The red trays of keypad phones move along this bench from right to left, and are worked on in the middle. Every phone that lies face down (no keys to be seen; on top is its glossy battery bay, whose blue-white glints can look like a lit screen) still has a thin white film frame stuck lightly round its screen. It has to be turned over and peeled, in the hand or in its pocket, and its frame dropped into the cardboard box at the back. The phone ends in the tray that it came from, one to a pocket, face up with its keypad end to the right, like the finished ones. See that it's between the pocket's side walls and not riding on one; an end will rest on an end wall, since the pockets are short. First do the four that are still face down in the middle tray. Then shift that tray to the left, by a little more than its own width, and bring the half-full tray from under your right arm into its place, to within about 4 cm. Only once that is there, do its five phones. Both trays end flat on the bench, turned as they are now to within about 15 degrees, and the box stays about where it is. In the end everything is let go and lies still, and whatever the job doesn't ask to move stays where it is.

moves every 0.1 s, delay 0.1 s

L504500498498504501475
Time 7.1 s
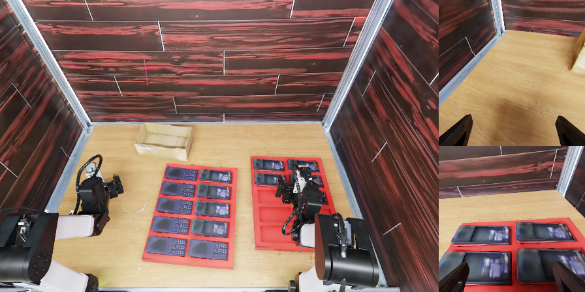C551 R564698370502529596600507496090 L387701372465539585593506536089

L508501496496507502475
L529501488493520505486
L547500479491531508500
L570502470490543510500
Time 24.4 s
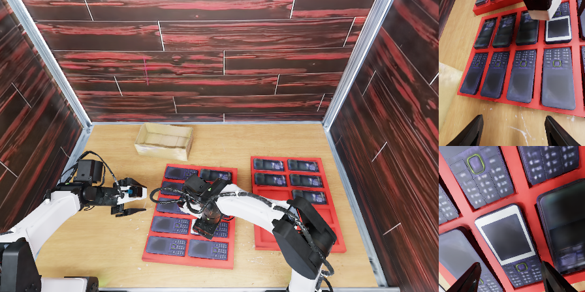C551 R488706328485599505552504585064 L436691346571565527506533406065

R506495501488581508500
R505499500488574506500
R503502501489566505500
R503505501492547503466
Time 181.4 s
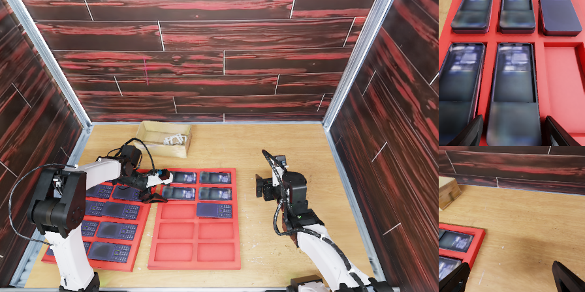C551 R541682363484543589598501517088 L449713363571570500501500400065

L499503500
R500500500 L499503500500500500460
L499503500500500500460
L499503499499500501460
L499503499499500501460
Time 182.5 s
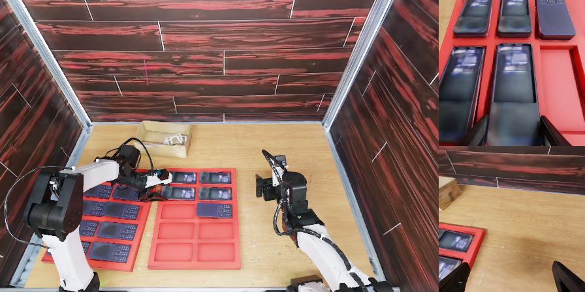C551 R541682363484543589598501517088 L449708362572569504502503400053

L524417486504476479490
L535432482493474472490
L541458478477475468490
L542472478468476466490
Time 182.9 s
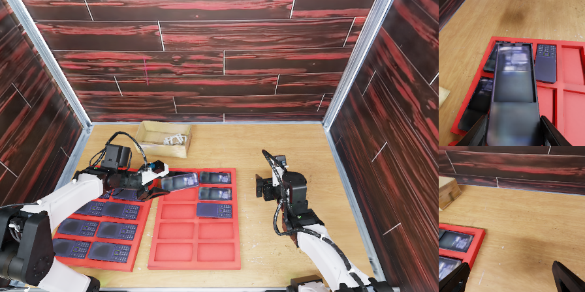C551 R541682363484543589598501517088 L455687356579557522523505403053

R500500500504496493500 L542475480462479465490
R500500500507492487500 L542473480460481465490
R495500497514484473500 L535467487459482465490
R488497495521476461500 L527465492458483465490
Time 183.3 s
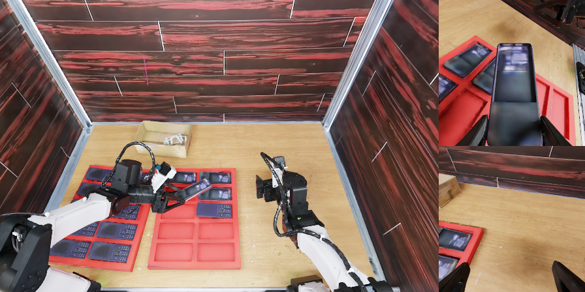C551 R541683363484541590598494520088 L468689346588543517538456418053

R466492485529466452500 L516465499456483466490
R448484477537458447500 L510468503453483467490
R428478468544453446500 L506472504451486468490
R420475464549450447500 L504473504450488469490
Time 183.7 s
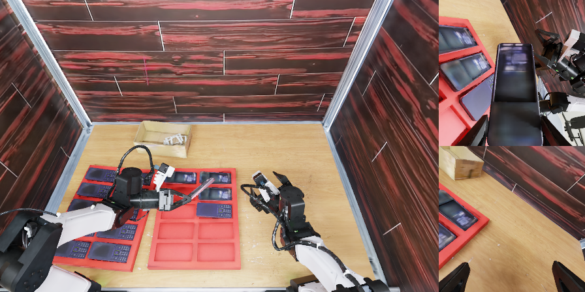C551 R532686358469531590575449543088 L473687344595527518532414460053

R417476461550453453500 L503472503455492471490
R419477460549455459500 L501471503459494473490
R426481464539463472500 L500471503473496479490
R435484469530471482500 L499472502484497484490
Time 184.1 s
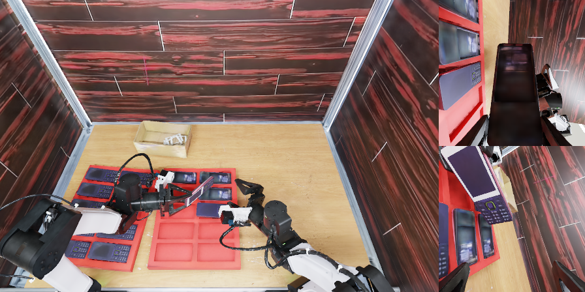C551 R506683345436517575520409538088 L474687344598514516512401511053

R447486487520482491500 L498474502494498489490
R455485504514489497500 L497479501500498492490
R461486520510496500500 L496484501502498495490
R462488525507498501500 L496486502504498496490
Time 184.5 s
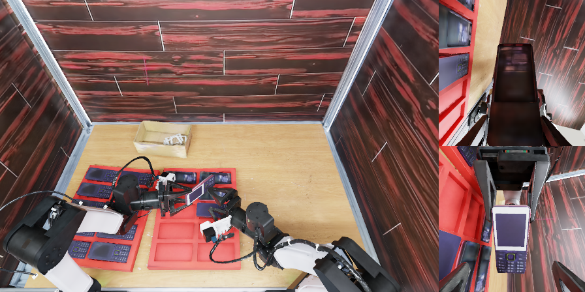C551 R489683341423515561501403525088 L475684344598508516504403525053

R469489522506499502500 L496487502505498497490
R477489517505500502500 L496487502505497497490
R487491509504500501500 L496488502505498497490
R492492504503500501500 L497489502505498497490
